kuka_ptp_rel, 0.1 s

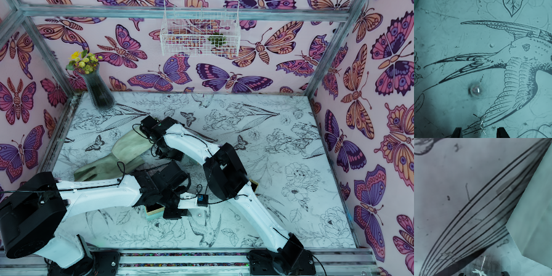R joints 48 151 135 -70 14 65, 381 53 17, 22 -9 -97, -31 -95 2, 27. L joints -54 94 49 -22 20 39, 154 -12 51, -7 -50 -86, -99 13 0, 28. Camera -93 -48 851, 56 -3 -83, -1 -100 3

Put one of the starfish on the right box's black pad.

R: PTP_REL {A1 0.01, A2 0.05, A3 0.20, A4 -0.17, A5 0.00, A6 0.10}
R: GRIP(26.5)
L: GRIP(28.8)
